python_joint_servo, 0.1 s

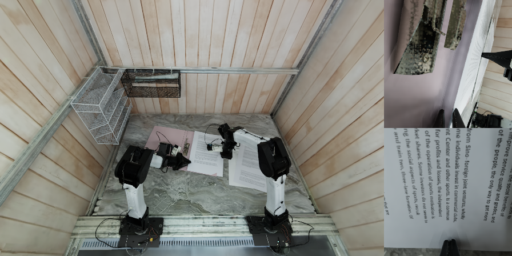R joints 23 121 87 -54 -5 -57, 365 -131 14, 0 10 -99, 99 -17 -2, 0. L joints -14 111 43 16 52 -46, 327 83 15, 17 -86 -48, 12 -47 88, 9. Camera -126 72 876, 65 -1 -76, -1 -100 1
right.servo_j([0.407, 2.104, 1.526, -0.948, -0.089, -0.997])
right.gripper.move(0.000)
left.servo_j([-0.244, 1.934, 0.752, 0.278, 0.914, -0.806])
left.gripper.move(0.009)

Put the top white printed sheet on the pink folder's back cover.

right.servo_j([0.405, 2.106, 1.517, -0.930, -0.087, -1.000])
left.servo_j([-0.241, 1.932, 0.739, 0.290, 0.913, -0.797])
left.gripper.move(0.000)
